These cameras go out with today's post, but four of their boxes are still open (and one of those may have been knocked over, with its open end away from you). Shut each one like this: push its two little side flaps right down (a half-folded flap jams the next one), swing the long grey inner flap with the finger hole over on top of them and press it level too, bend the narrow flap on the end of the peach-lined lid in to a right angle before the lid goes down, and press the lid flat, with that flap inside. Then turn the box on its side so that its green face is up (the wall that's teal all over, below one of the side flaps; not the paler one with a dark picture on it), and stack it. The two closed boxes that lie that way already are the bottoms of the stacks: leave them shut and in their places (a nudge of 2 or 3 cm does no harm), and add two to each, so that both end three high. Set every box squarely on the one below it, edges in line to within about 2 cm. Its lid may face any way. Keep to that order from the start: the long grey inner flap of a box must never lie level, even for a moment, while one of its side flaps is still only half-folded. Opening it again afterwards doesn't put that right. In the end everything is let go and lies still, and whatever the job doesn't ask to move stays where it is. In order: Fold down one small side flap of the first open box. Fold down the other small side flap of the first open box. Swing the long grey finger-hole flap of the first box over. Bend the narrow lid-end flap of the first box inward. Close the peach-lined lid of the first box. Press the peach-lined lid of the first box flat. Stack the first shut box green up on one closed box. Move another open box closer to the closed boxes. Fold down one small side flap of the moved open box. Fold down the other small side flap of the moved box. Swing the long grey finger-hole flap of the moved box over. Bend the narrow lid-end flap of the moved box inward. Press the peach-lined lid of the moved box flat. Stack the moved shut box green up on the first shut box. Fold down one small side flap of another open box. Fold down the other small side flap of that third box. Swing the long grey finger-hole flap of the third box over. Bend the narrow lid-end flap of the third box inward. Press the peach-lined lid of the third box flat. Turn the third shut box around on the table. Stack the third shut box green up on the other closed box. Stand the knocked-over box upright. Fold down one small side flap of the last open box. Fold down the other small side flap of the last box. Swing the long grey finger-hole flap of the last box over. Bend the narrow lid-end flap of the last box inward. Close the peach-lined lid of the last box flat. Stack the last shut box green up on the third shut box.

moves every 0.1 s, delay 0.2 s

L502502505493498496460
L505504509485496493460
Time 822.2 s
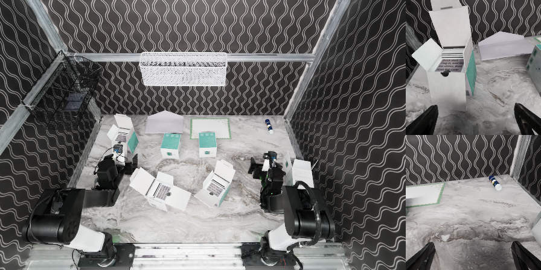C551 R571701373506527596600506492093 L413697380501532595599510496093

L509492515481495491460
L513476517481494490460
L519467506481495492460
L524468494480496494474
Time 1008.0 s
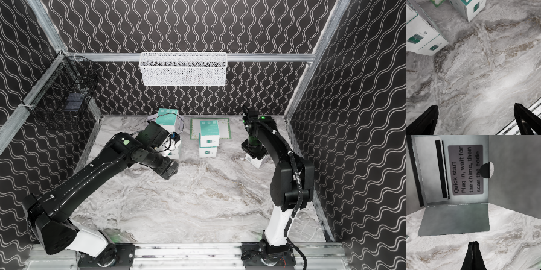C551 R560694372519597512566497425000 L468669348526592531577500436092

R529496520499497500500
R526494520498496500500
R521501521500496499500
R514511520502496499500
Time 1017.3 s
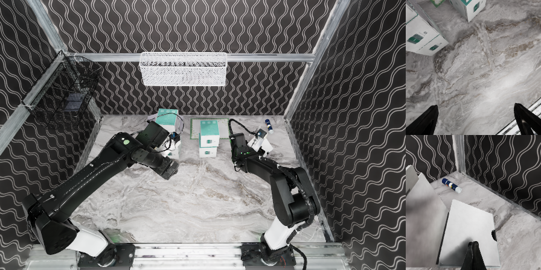C551 R569692385567542562569496428000 L468669348526592531577500436092

R501520502
R501517501
R501512503
R502511502498500499500
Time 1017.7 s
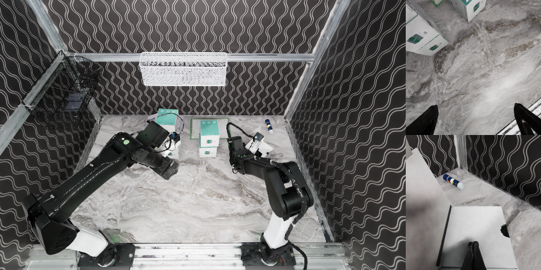C551 R568698387566541563569498428000 L468669348526592531577500436092

R503505498495500498500
R504498496493499498500
R505474494491498497500
R507450494490496496500
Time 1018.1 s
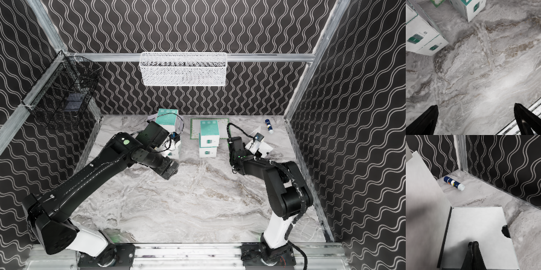C551 R568698387567540563569500428000 L468669348526592531577500436092

R508436500489490493500
R508436504487484490500
R509451511484482487500
R505460521482481487500
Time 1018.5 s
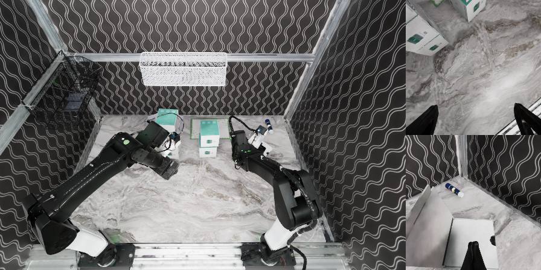C551 R570683385566540564572493431000 L468669348526592531577500436092

R498472535483482488500
R493481544485483490500
R492497543486486491500
R491510544487488492500
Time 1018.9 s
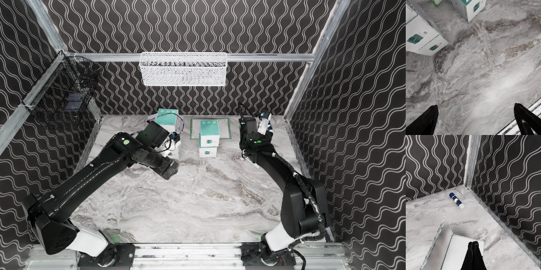C551 R572668391561540569579478443000 L468669348526592531577500436092

R490511545491490494500
R490507546495491496500
R494511530503495501500
R499516512510498507500
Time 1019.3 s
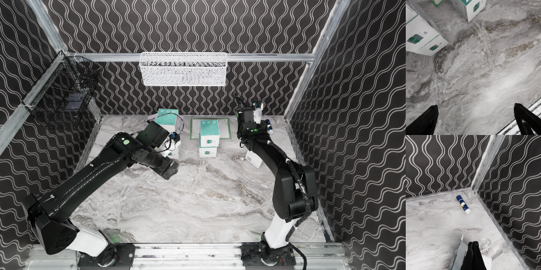C551 R569669403557543570582466454000 L468669348526592531577500436092

R505510500517499512500
R510500495522499517500
R511486496528499521500
R512491496529499522500
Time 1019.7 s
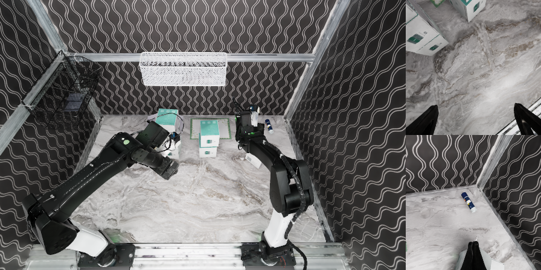C551 R568677404555543572584470454000 L468669348526592531577500436092

R506497501523498518500
R502502504517498514500
R499504507509497508500
R499506506502498504500
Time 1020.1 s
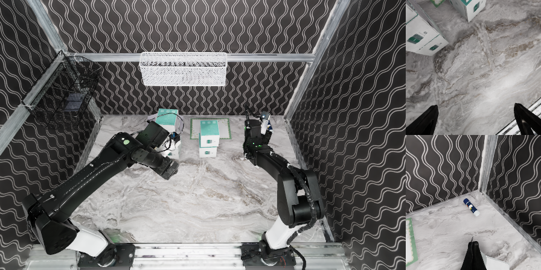C551 R573677400550535579585494448000 L468669348526592531577500436092

R500504504498498502500
R501501503496498501500
R499489499493499502500
R497477495489501503500
